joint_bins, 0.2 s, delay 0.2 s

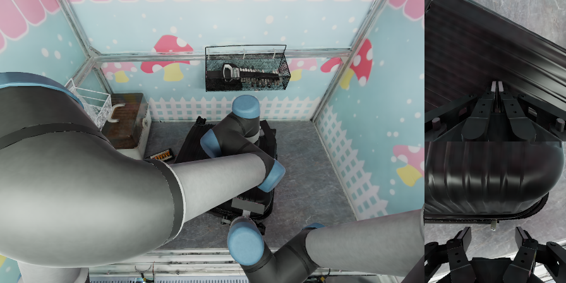R joints -149 -71 150 -188 -109 43, 301 -58 163, 44 -13 -89, -27 -96 0, 62. L joints -228 -63 102 -138 -95 31, 507 -99 233, 4 -17 -99, -98 -18 -1, 1. Camera 82 46 880, 63 -1 -78, -2 -100 -1

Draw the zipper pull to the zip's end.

128 128 128 128 128 128 71 128 128 128 128 128 128 0
